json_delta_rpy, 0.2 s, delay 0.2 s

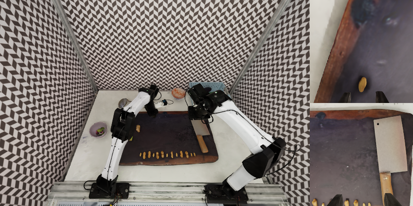R 326 -141 233, 34 1 -94, 4 -100 0, 50. L 454 87 60, 7 -16 -98, -90 -43 1, 29. Camera -101 74 865, 63 0 -77, 1 -100 1

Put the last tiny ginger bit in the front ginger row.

{"left": {"position": {"x": -0.3, "y": 0.4, "z": -1.1}, "grip": 0.30}}
